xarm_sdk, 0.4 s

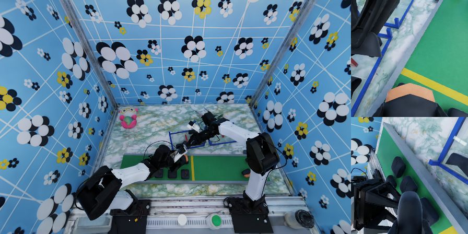R 300 -15 134, -20 80 -57, 41 -46 -79, 24. L 226 28 92, 35 -76 -54, -91 -42 1, 52. Camera -112 64 893, 63 0 -77, -1 -100 -1
right.set_servo_cartesian([300.4, -15.4, 134.0, -125.7, -13.5, 23.6])
right.set_gripper_position(217)
left.set_servo_cartesian([226.0, 27.9, 92.2, 178.7, -57.1, -63.8])
left.set_gripper_position(481)

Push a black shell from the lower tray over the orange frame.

right.set_servo_cartesian([288.3, -13.3, 142.8, -119.0, -10.1, 18.6])
right.set_gripper_position(103)
left.set_servo_cartesian([247.1, 36.1, 110.1, 178.9, -63.9, -56.6])
left.set_gripper_position(351)
